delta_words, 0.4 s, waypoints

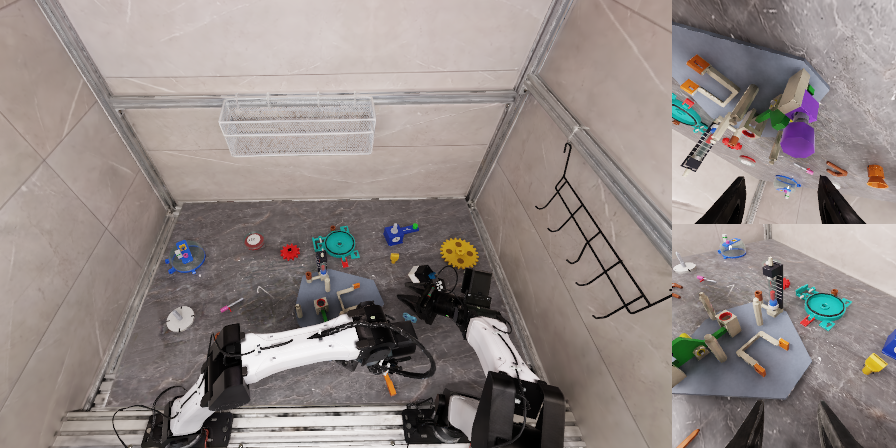R 179 760 393, -74 41 53, 58 -1 82, 39. L 6 751 269, -25 87 41, -48 26 -84, 49. Camera 896, -1 77 64, 100 1 0

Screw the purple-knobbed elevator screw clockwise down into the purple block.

R right 0 open 1 L left 11 up 3 near 2 tipaway 5 ccw 38 tipright 16 open 1
